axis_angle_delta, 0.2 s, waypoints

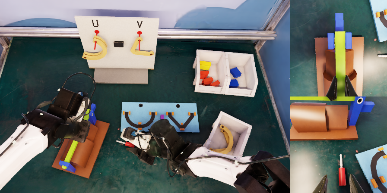R 247 10 56, 29 73 -62, 94 -34 5, 34. L 290 183 97, 32 -10 -94, -29 -96 0, 13. Camera -2 -3 859, 48 -4 -88, -2 -100 3

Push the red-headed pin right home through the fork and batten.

right position: -0.3 -3.0 -0.8; rotation: -0.61 0.71 0.34 5.2; gripper: 3.5
left rotation: -0.18 -0.17 -0.97 0.5; gripper: 0.0
